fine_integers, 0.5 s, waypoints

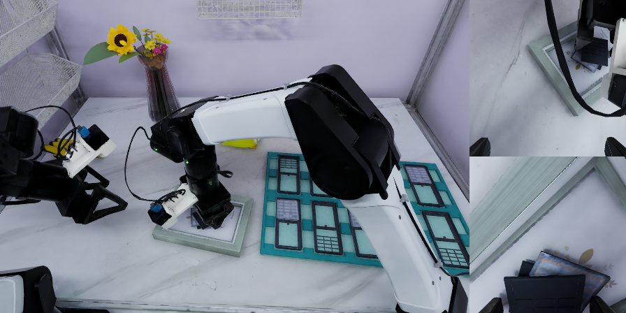R 238 56 28, 1 0 -100, 81 58 1, 62. L 209 234 124, 41 -56 -72, -72 -69 13, 85. Camera -148 -32 558, 73 5 -68, 5 -100 -2
23834,5585,2792,14316,27832,15,6250,20892,23412,12417,24070,-9526,8926,8476

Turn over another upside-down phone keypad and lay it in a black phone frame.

23772,5558,2819,14331,27826,52,4340,20908,23403,12437,24067,-9532,8938,8528
